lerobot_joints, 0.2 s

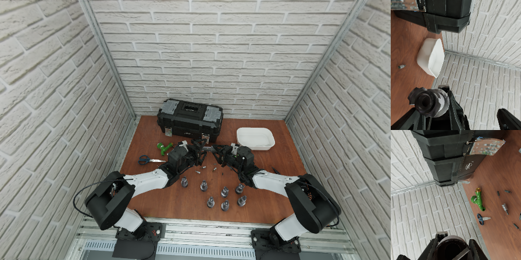R joints 31 92 39 39 -17 99, 365 -31 171, 64 73 -23, -33 -1 -94, 37. L joints -37 86 39 37 4 -99, 351 24 206, 74 -65 -18, 25 2 97, 80. Camera -93 37 870, 64 5 -77, 6 -100 -1
{"right_j1.pos": 31.1, "right_j2.pos": 92.0, "right_j3.pos": 39.2, "right_j4.pos": 39.3, "right_j5.pos": -17.2, "right_j6.pos": 99.2, "right_grip.pos": 39, "left_j1.pos": -36.6, "left_j2.pos": 86.2, "left_j3.pos": 38.8, "left_j4.pos": 37.5, "left_j5.pos": 4.4, "left_j6.pos": -99.4, "left_grip.pos": 86}

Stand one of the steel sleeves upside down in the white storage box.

{"right_j1.pos": 23.9, "right_j2.pos": 88.0, "right_j3.pos": 39.0, "right_j4.pos": 30.7, "right_j5.pos": -25.2, "right_j6.pos": 90.4, "right_grip.pos": 0, "left_j1.pos": -34.8, "left_j2.pos": 77.4, "left_j3.pos": 34.9, "left_j4.pos": 23.8, "left_j5.pos": 9.3, "left_j6.pos": -82.5, "left_grip.pos": 84}
